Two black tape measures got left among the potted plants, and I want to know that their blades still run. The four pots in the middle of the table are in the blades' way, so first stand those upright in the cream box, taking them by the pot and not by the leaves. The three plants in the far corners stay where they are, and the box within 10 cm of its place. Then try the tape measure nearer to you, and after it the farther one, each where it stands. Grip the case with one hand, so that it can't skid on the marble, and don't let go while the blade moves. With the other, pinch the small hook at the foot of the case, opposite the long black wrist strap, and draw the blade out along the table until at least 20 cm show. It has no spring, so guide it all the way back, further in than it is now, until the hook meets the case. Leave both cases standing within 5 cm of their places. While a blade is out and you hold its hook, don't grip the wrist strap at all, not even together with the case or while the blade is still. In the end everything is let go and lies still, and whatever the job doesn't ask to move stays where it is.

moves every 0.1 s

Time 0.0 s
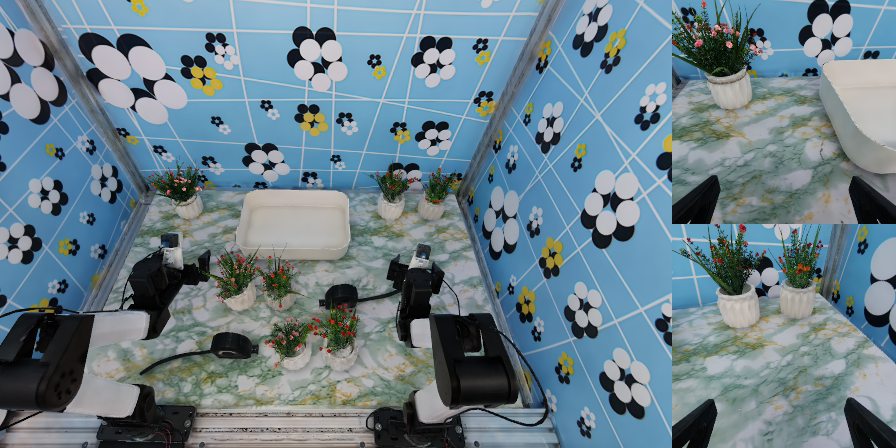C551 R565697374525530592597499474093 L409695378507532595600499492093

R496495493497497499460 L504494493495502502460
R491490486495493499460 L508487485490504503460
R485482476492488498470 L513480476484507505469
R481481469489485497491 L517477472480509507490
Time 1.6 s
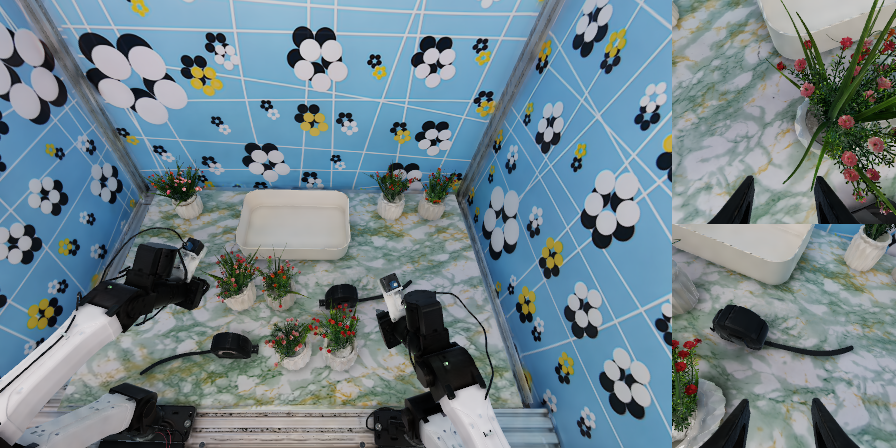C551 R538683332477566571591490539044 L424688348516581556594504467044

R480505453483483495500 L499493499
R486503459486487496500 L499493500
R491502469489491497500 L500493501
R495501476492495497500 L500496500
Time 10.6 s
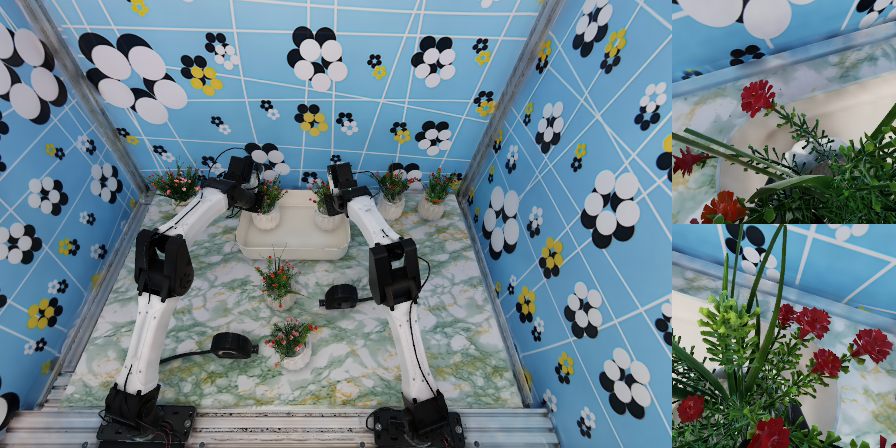C551 R510703432486577562595493530013 L443704432510581557597506475015

R500495510504502504490 L502496505
R500495509504502504490 L502496505
R500495509504502504490 L501496504
R500495509504502504490 L501496502
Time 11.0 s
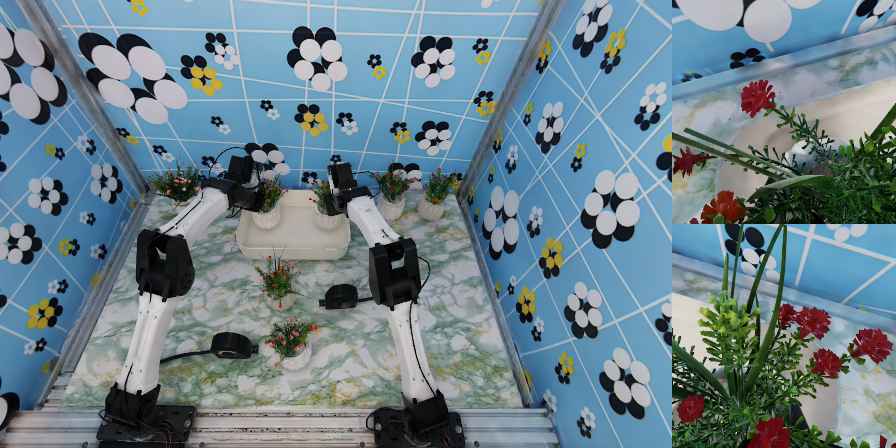C551 R509703432486576563595494529013 L444704433510581558597505475015

R500495509504501503490 L501496501
R501496507503501502490 L500496501
R502497505 L500496501
R501497503 L500497500
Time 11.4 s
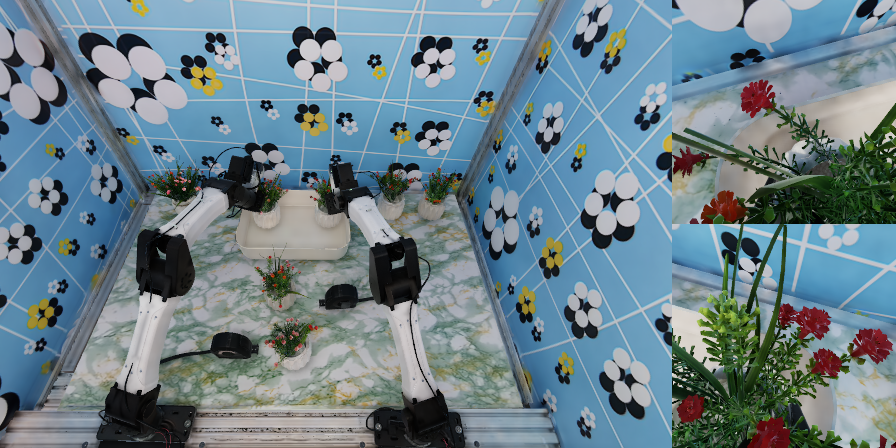C551 R510702434486575565596494527013 L444704433511581558597505475015

R500497502 L500497500
R498497501 L500497500
R498497500 L500497500
R498497500 L500497500
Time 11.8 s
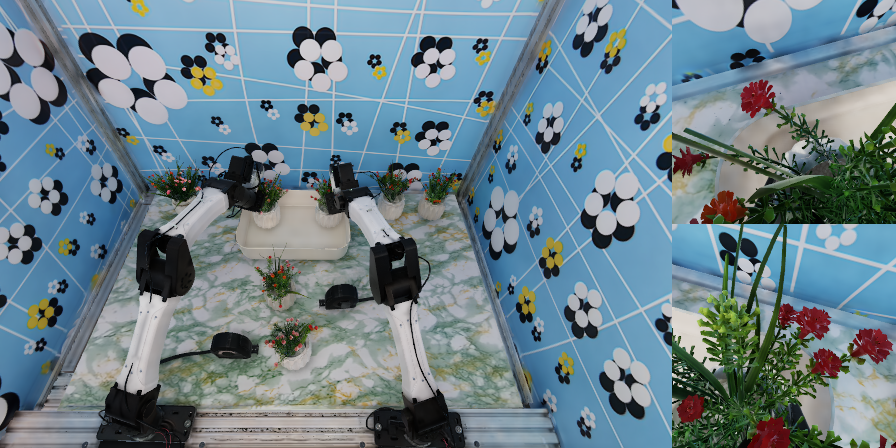C551 R510703434486575565596494527013 L444704433511581558597505475015

R498496500 L500497500
R498497500 L500497500
R498496500 L500497500
R498497501 L500497500
R499497500 L500497500
R499498500 L500497500
R499501498 L500498500
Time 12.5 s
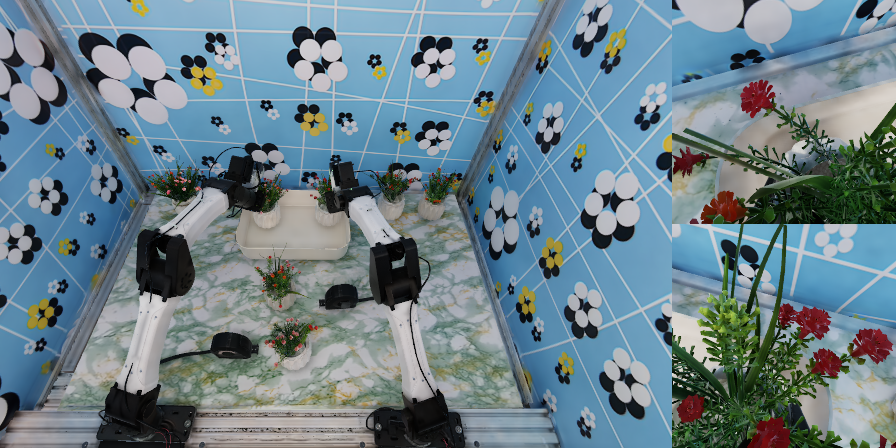C551 R510701434486574566596495527013 L444704433511581558597505475015

R499501498 L500498500
R499501499 L500498500
R500501499 L500498500
L500498500
R500501499500500500530 L500498500501500500527
R500501499500500500530 L500498500501500500527
R501501499500500500524 L500498499500500500522
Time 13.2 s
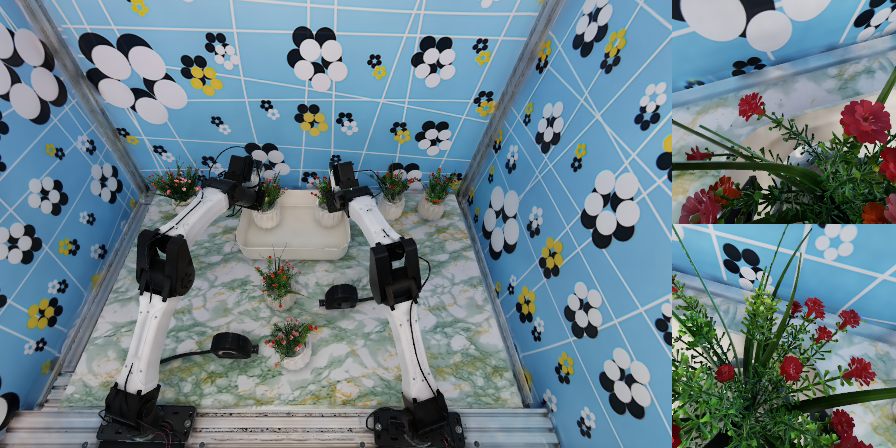C551 R510701435485573566596495527042 L444703434511579560597505475040

R502503498 L499501495
R502504497 L499503494
R501504497 L499503494
R502494493 L498494491
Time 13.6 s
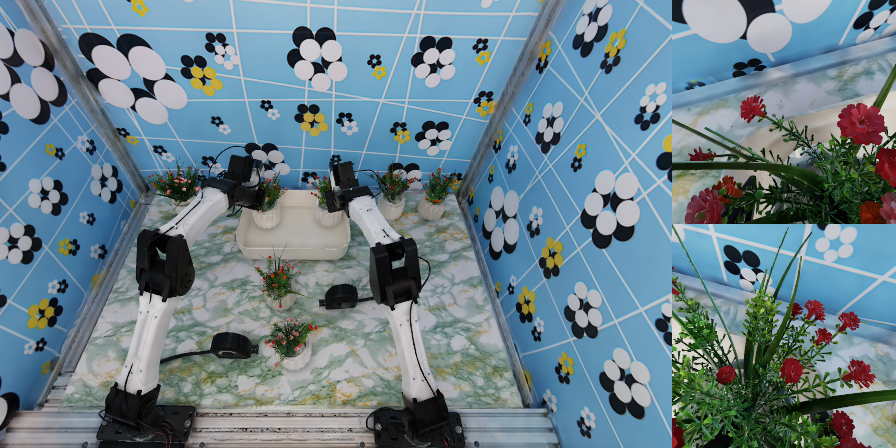C551 R510701435485573566596495527042 L444703434511579560597505475041

R503484490 L498484489
R505470483498499499500 L497471483498504500500
R506454477 L497462479499507501500
R505450461499497499500 L498463465498513501500
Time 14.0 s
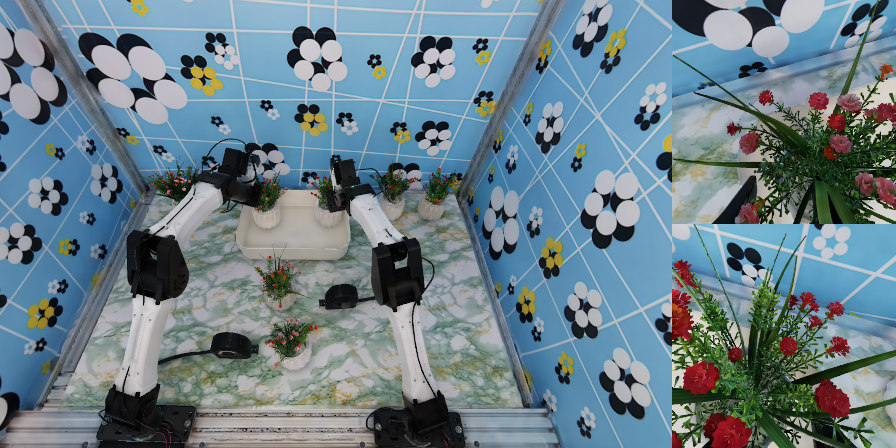C551 R511696431485574565596495528042 L443692430513579560596505473041

R504454448498496499500 L499469453496518502500
R501472436497495498500 L502487441495520502500
R494484433498494498500 L506499437496521502500
R489494431498493498500 L510508435496521502500
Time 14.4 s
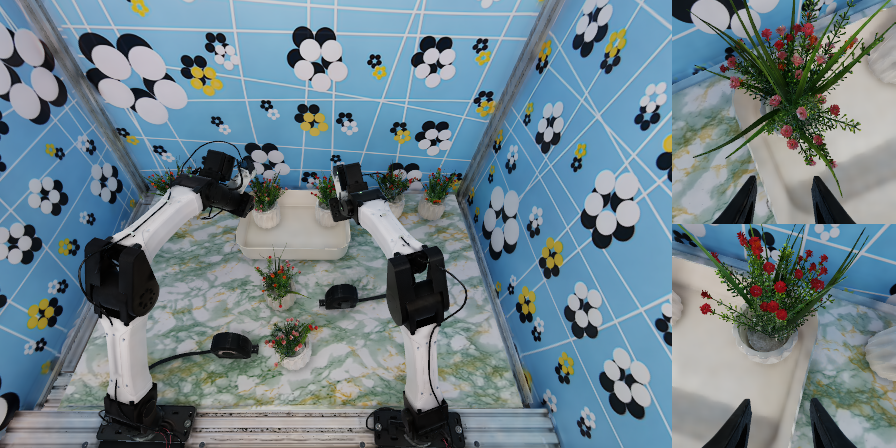C551 R512688410484578561595496531042 L442685409520582553590505457041

R488496435499493498500 L515507439498522501500
R490493438501494499500 L518504441500523501500
R493490439501495499500 L521503440501523500500
R493490438501496499500 L520503440501523500500
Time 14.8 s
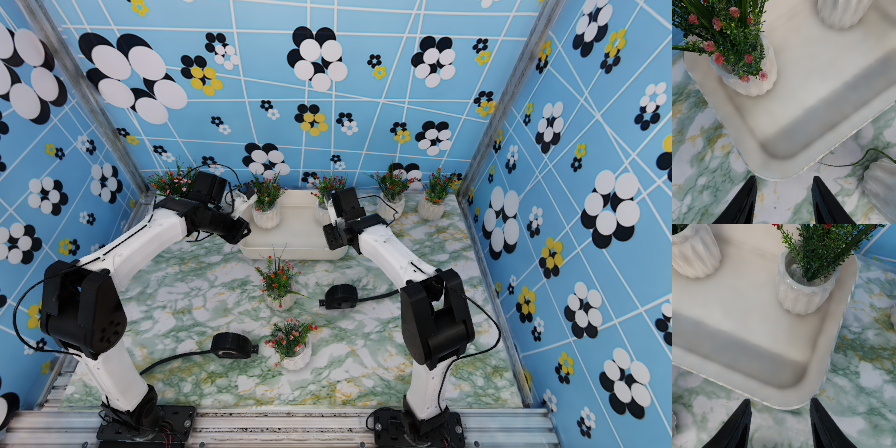C551 R509688388480580557592496539042 L444685387529584546580505441041

R494491437501497499500 L518504441500522500500
R495495436500497498500 L516505447499520500500
R497497435499498498500 L515507451498519500500
R498499435498498498500 L513508459498516501500
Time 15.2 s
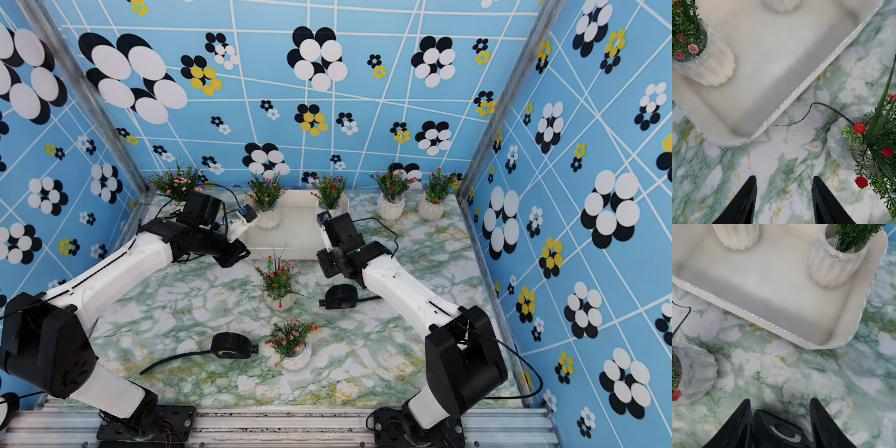C551 R505685367475579556589496545042 L448683371537583542569506428041

R500501433497499497500 L511510462497514501500
R501504432496499496500 L509511470496512501500
R503506431495500495500 L507512476495510501500
R505507432495500495500 L505512485495507501500
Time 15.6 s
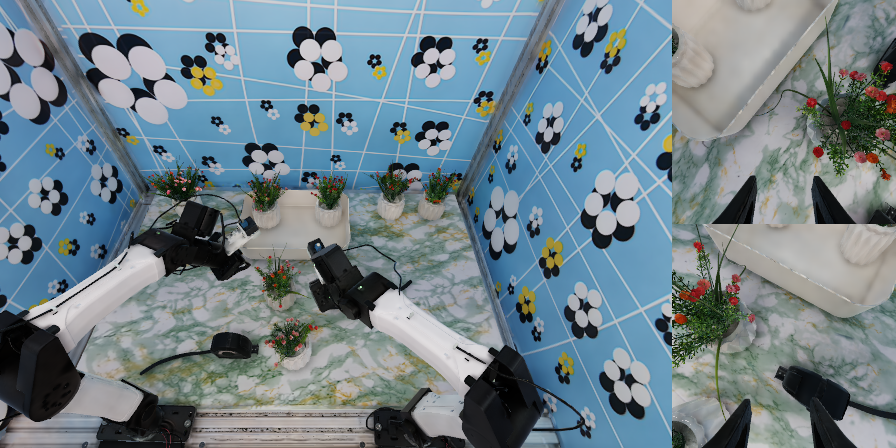C551 R500683345471580553586497552042 L449683363540583539562507422041

R507508433495501494500 L504513489495505501500
R510508440495502494500 L503512492496504501500
R511509447496503493500 L503511492496504501500
R513510458497504493500 L504511493496504501500
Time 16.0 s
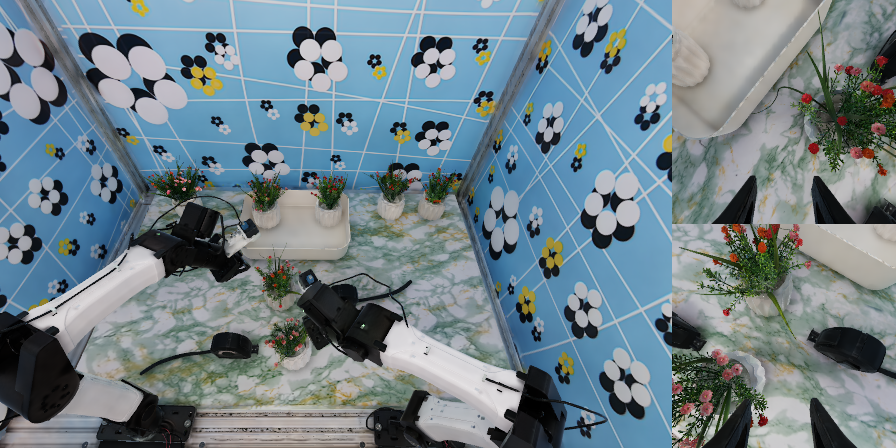C551 R498683325468581549583499556042 L450683362540583538561507421041

R514510465497504493500 L504510494496503501500
R515509475498505493500 L503510494496503500500
R515507482499505494500 L502510496496502500500
R515507490500505494500 L500508498497501501500
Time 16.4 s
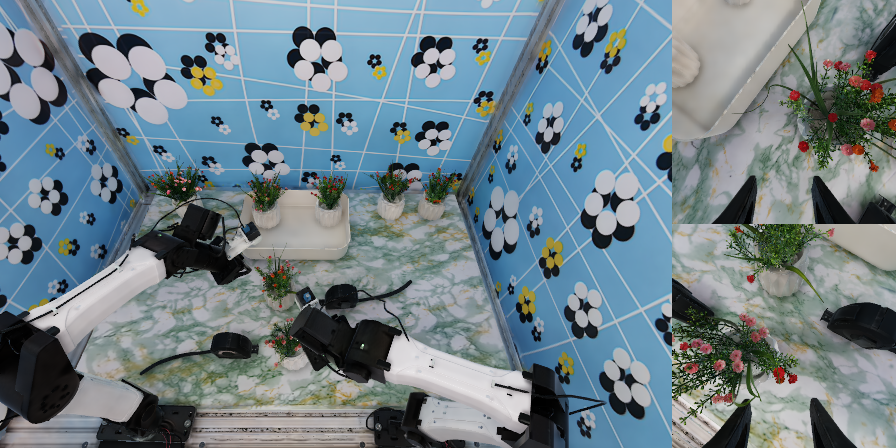C551 R498684316469583547583499556042 L450684360541584535559505419041

R514506496500505494500 L500506500
R513506500501504494500 L500505501
R512505500501503494500 L500502502
R511505500501502495500
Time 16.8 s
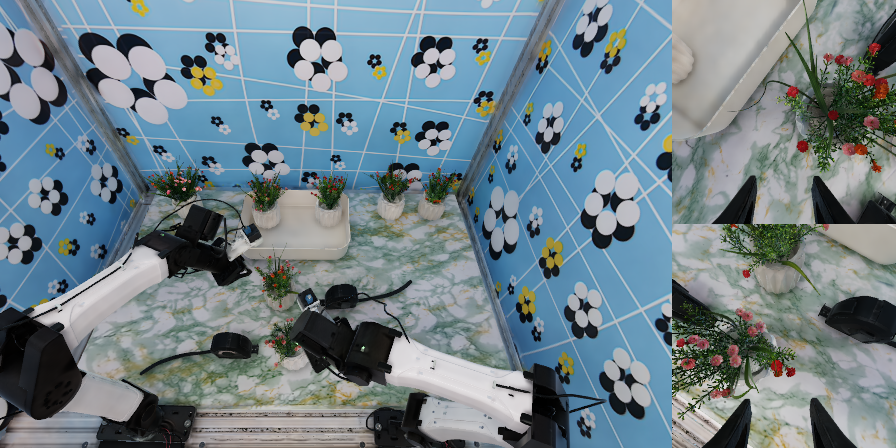C551 R499684316471583547584499554042 L450686360541585533558504419041

R510505500501502495500
R509505500501501495500 L500498501
R506503500501501497500 L500498502
R504502500 L500498502
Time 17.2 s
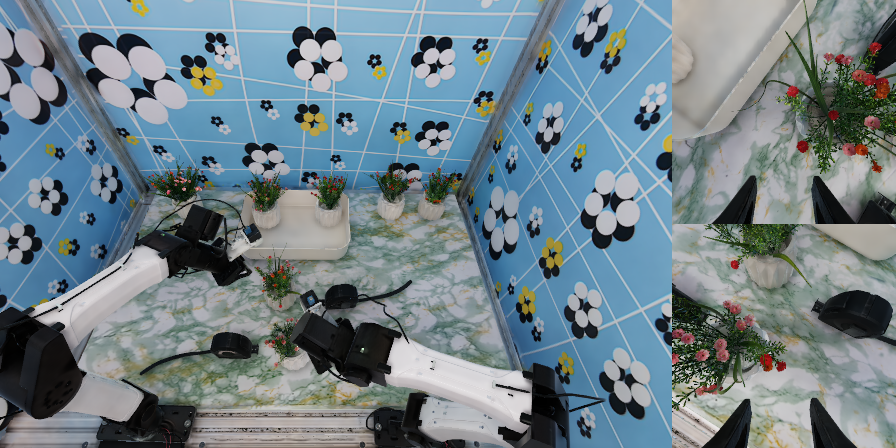C551 R501685316475584548585495553042 L450686360541585533558504419041

R502501500 L500498501
L500498501
L500498501
L500498501
L500498501
L500498501
L500498501
L500498501
L500498501
L499499501
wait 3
R492504506 L508504504
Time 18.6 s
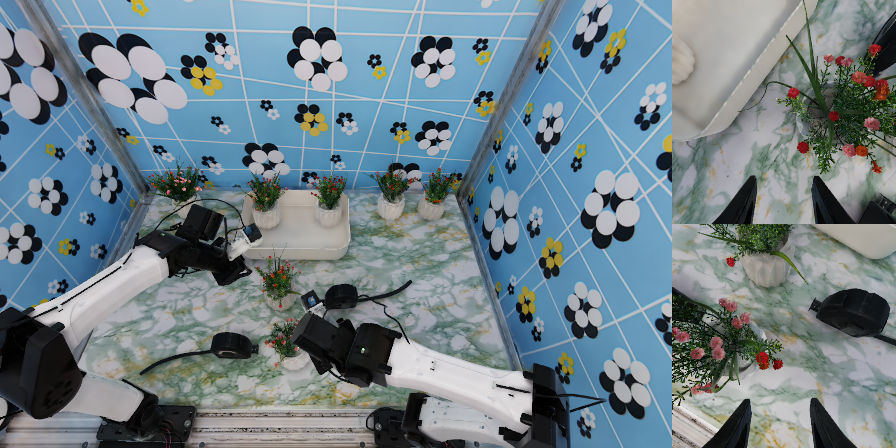C551 R501685316475584549585495553042 L451686360540585534558504419041

R485508513 L517508508
R475515522 L529515513
R469518527 L536518517
R472512524 L529514516
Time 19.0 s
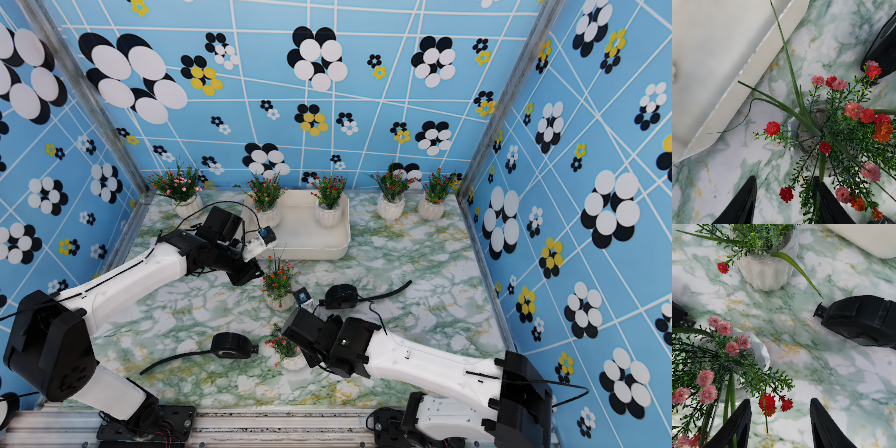C551 R497692320479585548585492552042 L459691362540586531556504417041

R473510521501497503500 L523514516503497498500
R474509519501497505500 L518515516503497497500
R478507516501497504500 L514513514503497498500
R483510513501498503500 L511518510
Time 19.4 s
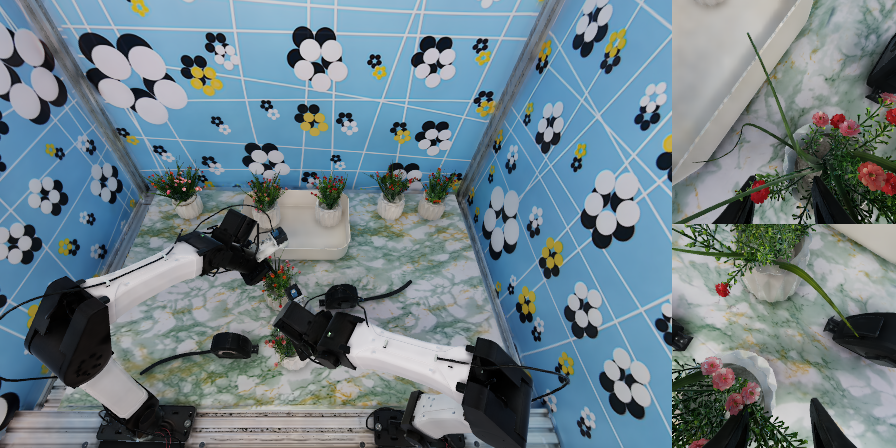C551 R491696325477585548585493552042 L464695365540586533557504418041

R488511510501498503500 L507518508
R491515509 L505519507
R494516507 L503520503
R495514506 L502521501
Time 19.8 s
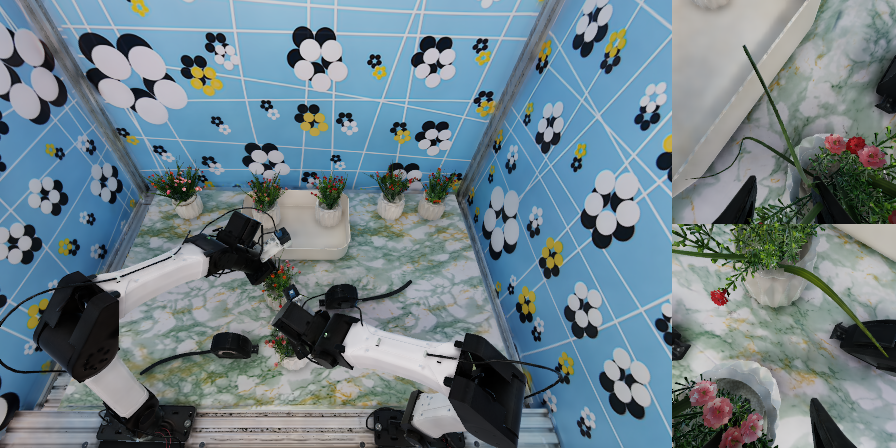C551 R490700326476584548585494552042 L466698367540585535558505419041

R494511506 L502519500
R495511506 L502519500
R496512506 L501519500
R497513505 L501519500
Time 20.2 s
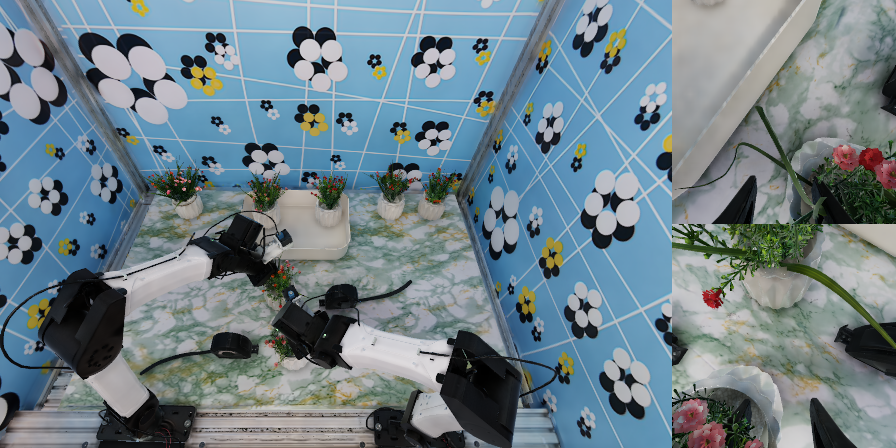C551 R489702327475584549585495552042 L467701368541584535558506419041

R497512505 L501519499
R497509504 L500516499
R497507504 L500513498
R498505504 L500511498
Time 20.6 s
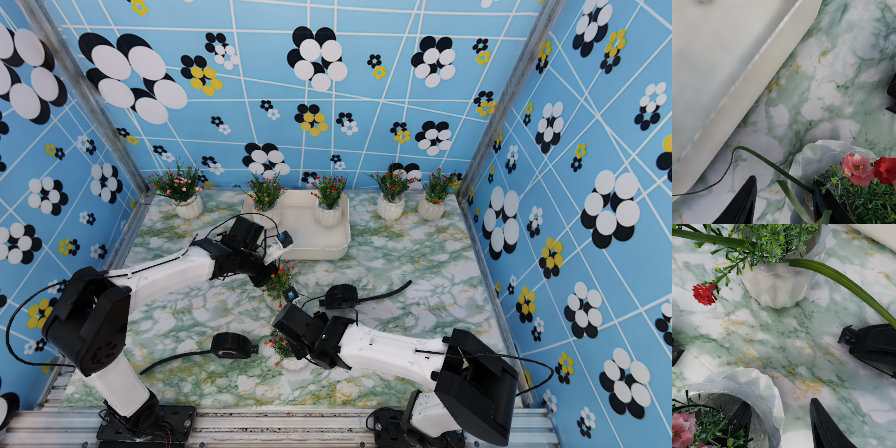C551 R489704327475584549585495553042 L467703368541584535558506419041

R498505504 L500511498
R499505504 L500511498
R499505504 L499511498
R500504503 L499510497
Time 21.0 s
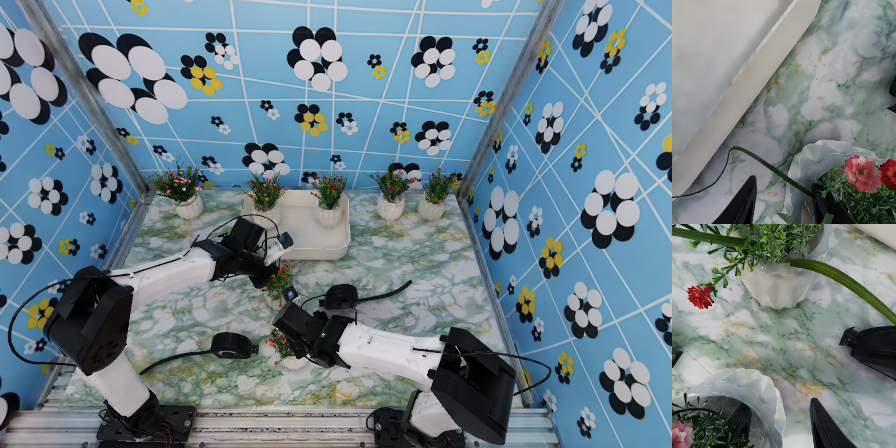C551 R488705328475584548585495553042 L467704368540585535559505419041

R500502501 L499506498
hold
hold
hold
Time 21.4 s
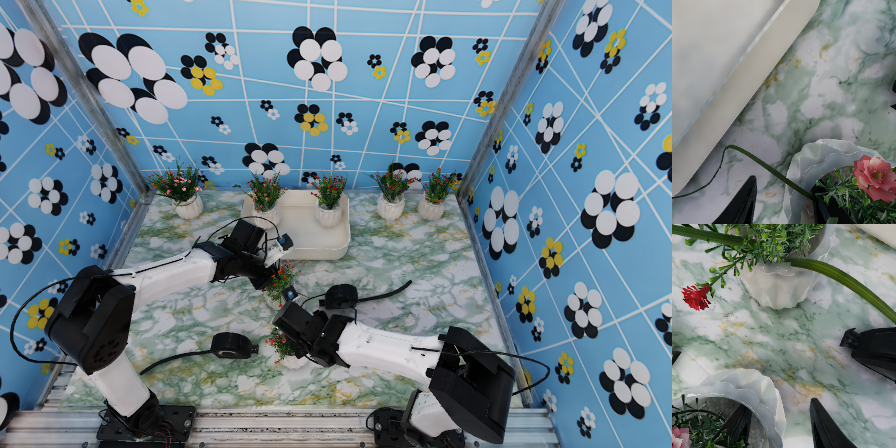C551 R488705328475584548584495554042 L467705368540585535559505419041

hold
hold
R500500500500500500460 L500500499499501500460
R500500500500500500460 L500500499499501500460
R501500501500500500480 L499500500500500500480
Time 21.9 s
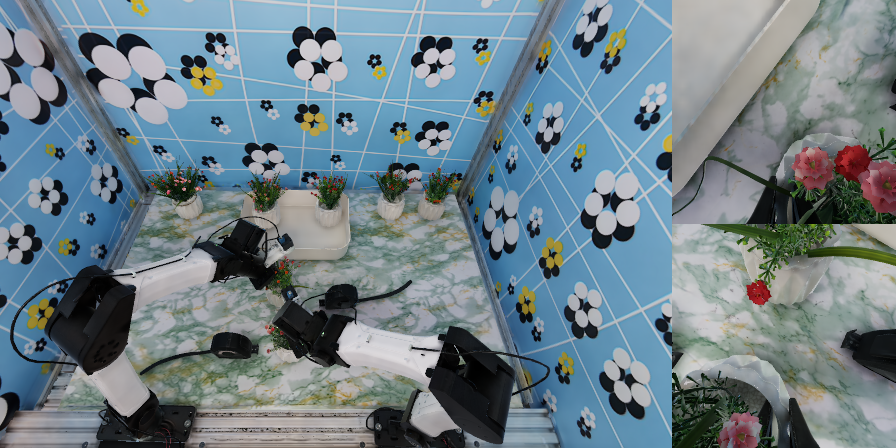C551 R488705328474584548584495554012 L467705368540585535559505419013

R502501500500500499489 L499500500500500500487
R502501499500500499489 L499500500500500500487
R502501499500500499489 L499500499499500500487
R502501500 L499490500
R501501500 L500479499500499500490
R501500500 L500463499500496500490
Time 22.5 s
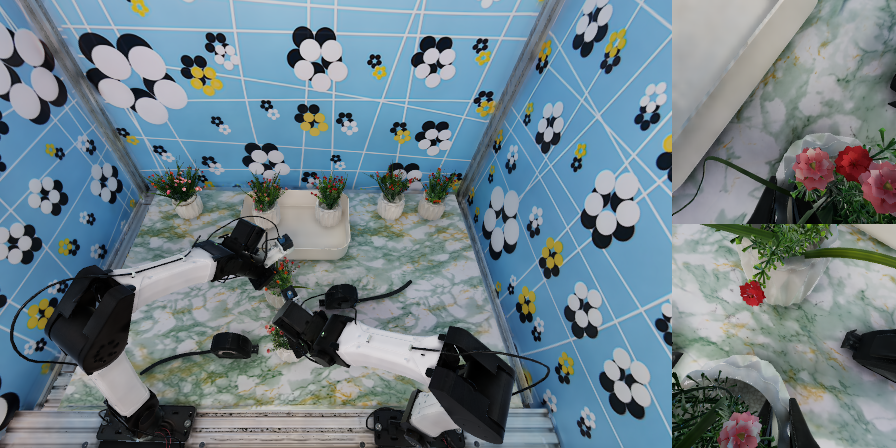C551 R488705328474584548584495554012 L466705367539586533559504419013

R501500500 L501447502501493499490
R502501499 L502427505503490498490
R501501499 L504412506506488496490
R502489500 L500415520506486496490
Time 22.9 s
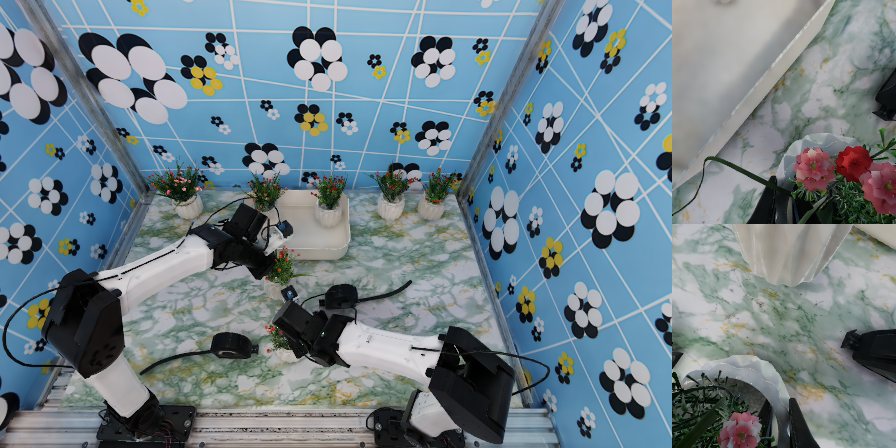C551 R488705328474584548584495554012 L467691369535587535565504424013

R502478500 L494426533505484496490
R501461500500502499490 L489453549503483497490
R498444502501502502490 L484481561500483499490
R493424506503503505490 L480501566498483501490
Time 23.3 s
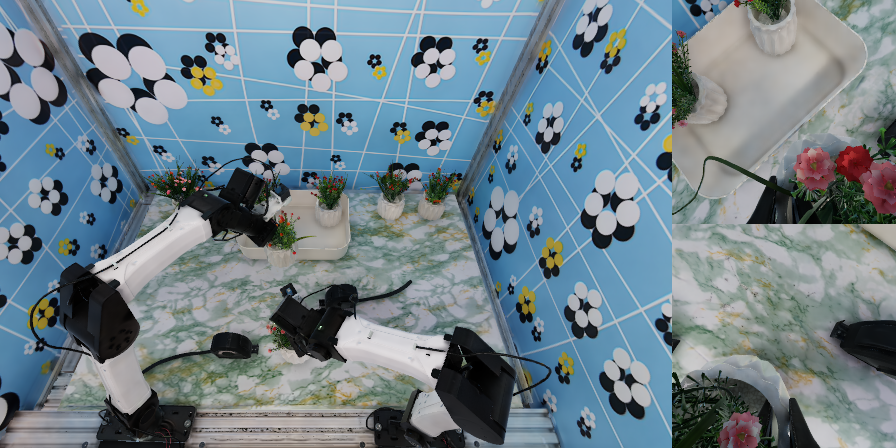C551 R490699327480587545584491554012 L466677384532585542575505434013

R493413507504504507490 L481503567498485501490
R499424524503505506490 L485496564502486499490
R507441540502506505490 L489490562505486497490
R513466557501506503490 L492497550507487496490
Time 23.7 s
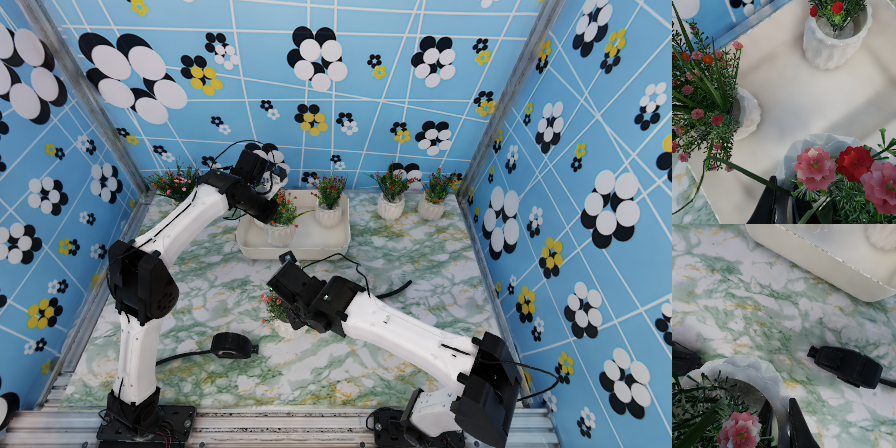C551 R490678337479585549587494548012 L462683405524586545583505445013

R509484564501503501490 L495507541509487495490
R502492566501500502490 L496519524507488496490
R497490568502498504490 L498523518508488496490
R494483571504497507490 L499520515508489497490
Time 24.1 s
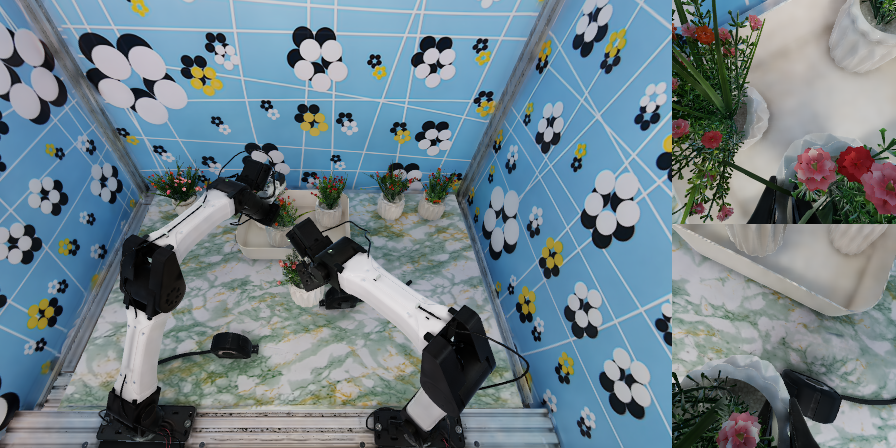C551 R497681358488588545590491542012 L460696408519588544588505453013

R493478574506497508490 L501510515510490496490
R492478576507497508490 L503495519512493495490
R493479576507498508490 L505489519512495495490
R494481575506498507490 L505486515510496496490
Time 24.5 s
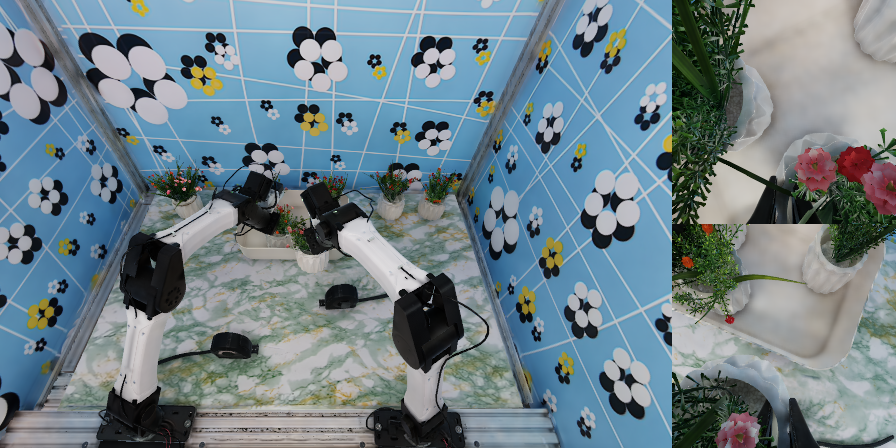C551 R500681382488587547591491540012 L459703409516587546591505459013

R497482573505498506490 L505489512508497496490
R498484570505498506490 L503494506505498497490
R499487567505499506490 L502498503503498498490
R497496556506499506490 L503495504503499498490
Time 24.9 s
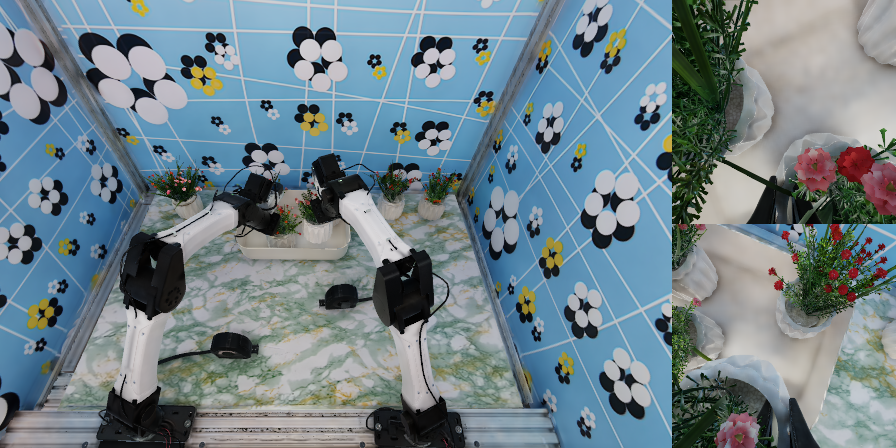C551 R503681406487586550593492537012 L459704409516587547591505460013

R494505547507499506490 L503495503503499498490
R492517527506499505490 L502495503503499499490
R488522517507499506490 L502495503503499499490
R487519513509499507490 L502495503503499499490
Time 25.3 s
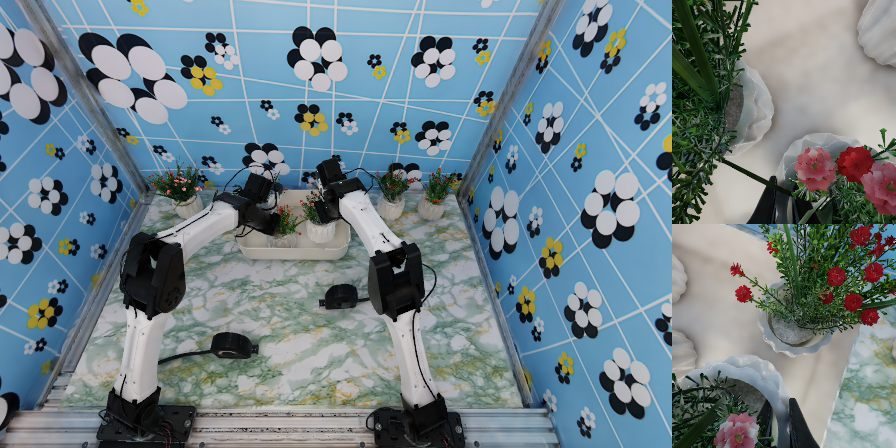C551 R505696411490588547593492536012 L459705409516586548591505460013

R487510513510499507490 L502495503503499499490
R485488517514500509490 L502495503503499499490
R483475521516500510490 L502495502
R485480515512499508490 L502495501
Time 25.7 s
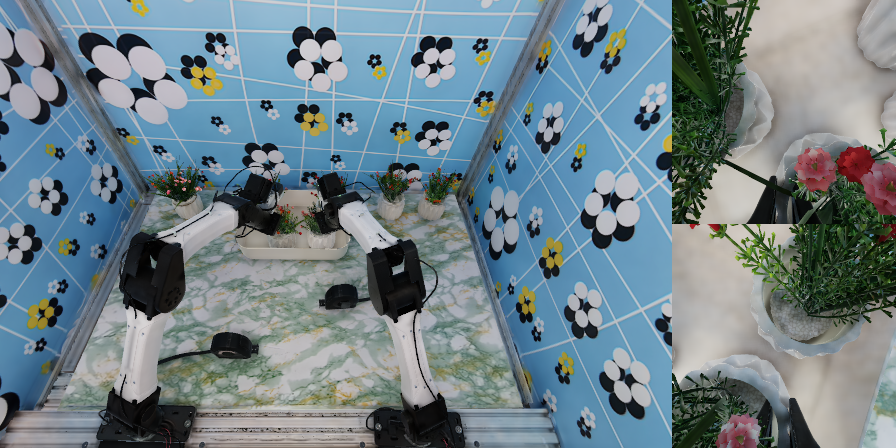C551 R505704411489587548593492536012 L459705410517586549592505460013

R488484511509500507490 L501495501
R490490506505500506490 L501495501
R491495502503500505490 L501495501
R490495502503500505490 L501495501
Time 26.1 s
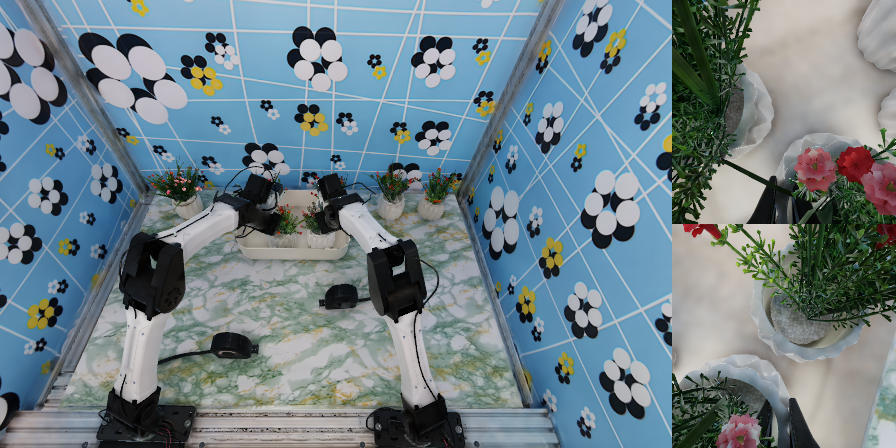C551 R505704412489586549593492536012 L459705410517585549592505461013

R490495502503500505490 L501495501
R491495503503500505490 L500495501
R491495503503500505490 L500495501
R491495503502500504490 L500495501
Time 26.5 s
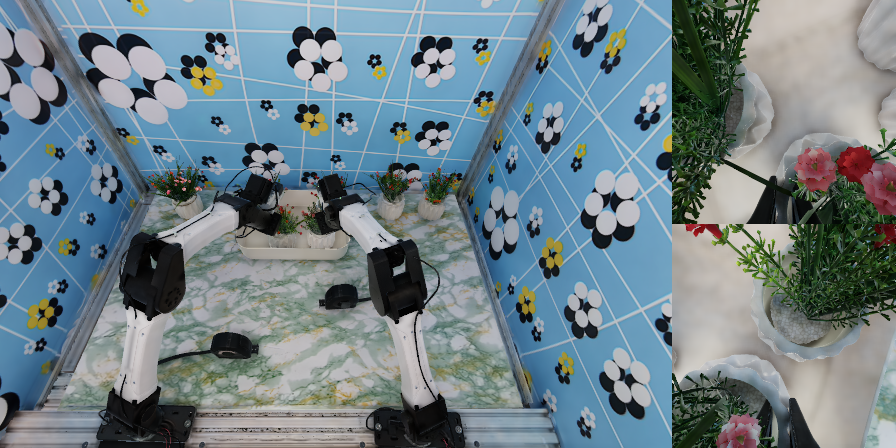C551 R505704412488586550593492536012 L459705410516585549592505461013

R490495503502500504490 L500496501
R490495503502500504490 L500495501
R492495503502500504490 L500495501
R493495504502500504490 L500496501
R493495504502500504490 L500496500
R494495503502500504490 L500496501
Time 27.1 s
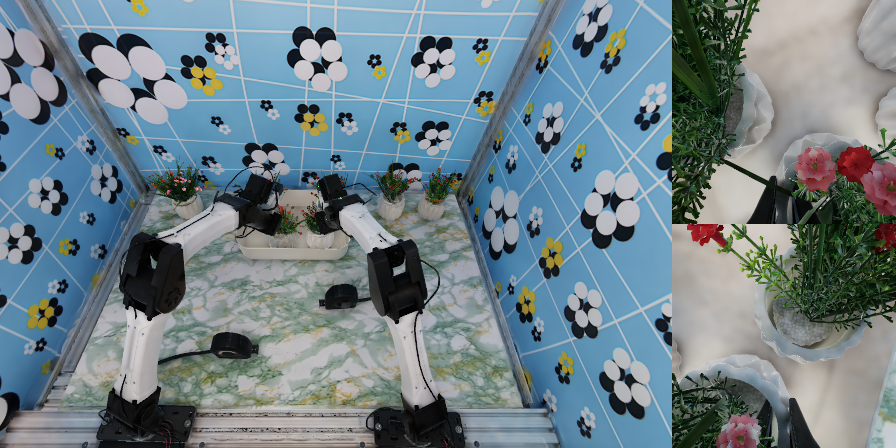C551 R504704412486585550593494535012 L459705410516585549592505461013

R496495503 L500496501
R498496502 L500496501
R499496502 L500496500
R500496501 L500496501
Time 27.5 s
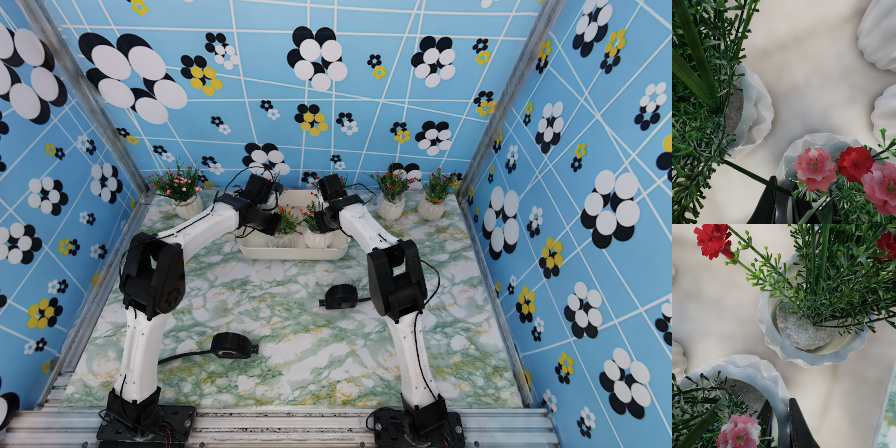C551 R503704412485585551594496535012 L459704410516585550592505461013

R500496501 L500496501
R500497501 L500497501
R500497501 L500497501
R500497501 L500497501
R500497501 L500498500
R500497501
R500497501
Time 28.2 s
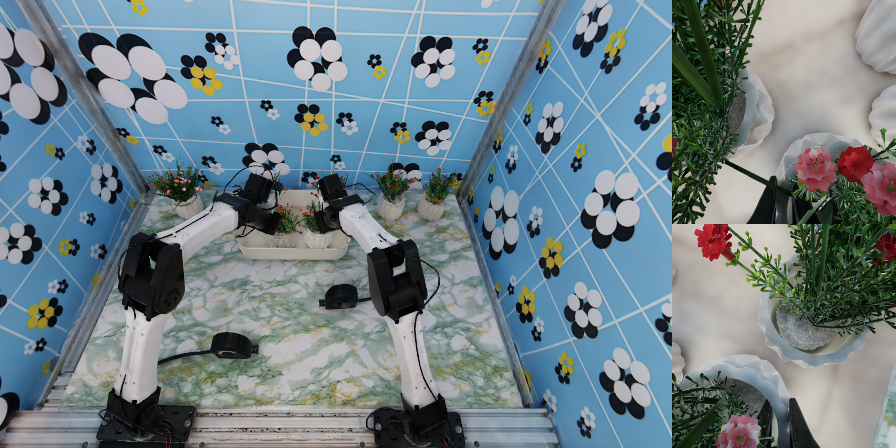C551 R503704412485585551594496535012 L459703410516585550592505461013

R500497501
R500497501
R500497501
R500497500501500499527 L500501500500500500526
R500497501501500499527 L500501500500500500526
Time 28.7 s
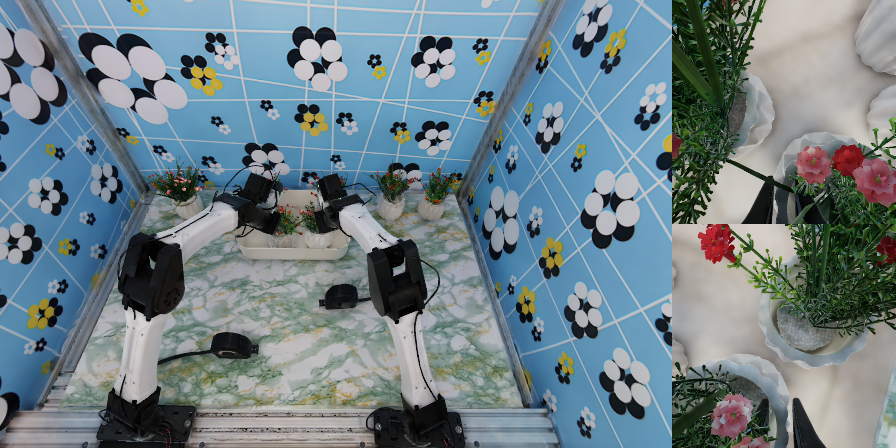C551 R503703413485584551593496535027 L459703410517584551592505461027

R500498500501500499521 L500501500499500500520
R502501497 L500506499
R503504496 L499511498497500501500
R504505495 L499511498497500501500
